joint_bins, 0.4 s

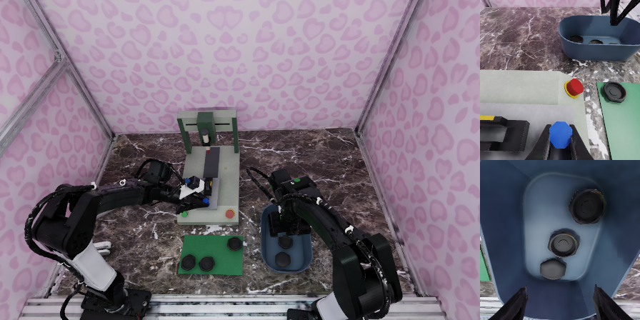R joints 26 87 64 -67 1 15, 228 -194 101, -2 -2 -100, 20 -98 1, 64. L joints -13 97 49 -8 54 52, 313 86 96, 11 -87 -48, -99 -13 0, 19. Camera -123 -116 898, 62 10 -78, 12 -99 -3

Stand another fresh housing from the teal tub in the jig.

128 128 128 128 128 128 176 128 128 128 128 128 128 36
